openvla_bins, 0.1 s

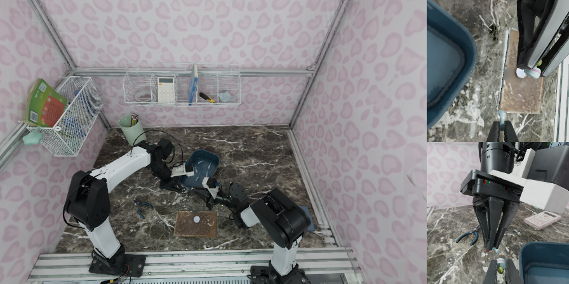R -75 197 795, -95 -24 21, 31 -71 64, 10. L -143 203 818, 49 74 47, 13 47 -87, 7. Camera 877, 0 -64 -76

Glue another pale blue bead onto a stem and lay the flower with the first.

124 127 129 128 128 128 0 127 127 131 140 145 136 0
